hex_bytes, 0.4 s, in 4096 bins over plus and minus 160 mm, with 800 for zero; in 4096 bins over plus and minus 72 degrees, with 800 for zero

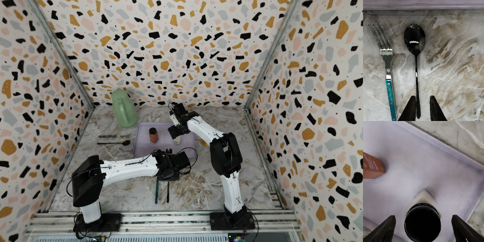R -8 782 564, -23 91 35, 86 2 51, 75. L -43 804 312, 5 97 23, 100 -5 2, 20. Camera 886, 1 77 64, 100 -2 0

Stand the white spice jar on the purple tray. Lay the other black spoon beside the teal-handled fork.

8DD7FD6328017F77FF32A8127EF7898257F6808787
